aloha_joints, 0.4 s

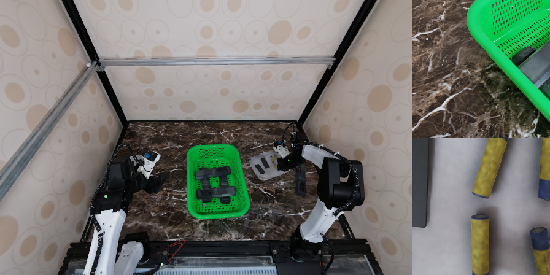R joints -8 105 68 -39 -7 -28, 377 -338 48, 25 8 -96, 36 -93 1, 22. L joints 6 45 44 -41 31 26, 247 244 225, 69 -45 -57, -55 -83 -1, 74. Camera -129 65 881, 65 -1 -76, -1 -100 1
[0.108, 0.780, 0.762, -0.718, 0.543, 0.454, 0.79, -0.143, 1.826, 1.179, -0.674, -0.117, -0.492, 0.24]

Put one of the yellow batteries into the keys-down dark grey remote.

[0.108, 0.780, 0.762, -0.718, 0.543, 0.454, 0.80, -0.139, 1.890, 1.170, -0.616, -0.114, -0.496, 0.23]
